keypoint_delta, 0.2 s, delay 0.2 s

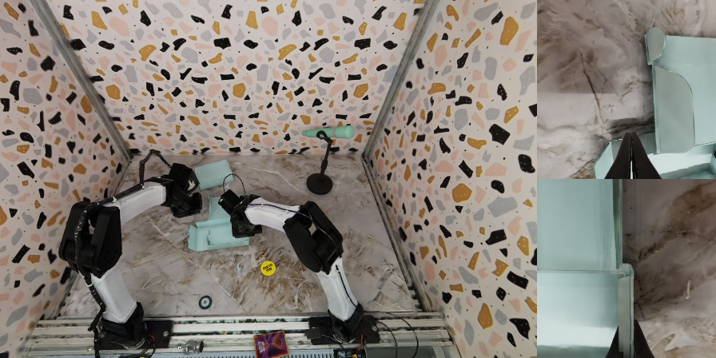R -67 832 462, -3 97 26, 99 -1 14, 5. L -260 793 525, 21 94 27, 95 -26 15, 0. Camera 858, 1 75 66, 100 -1 0

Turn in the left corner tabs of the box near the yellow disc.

R500500500505500500496500499 L498519500501501497501501497
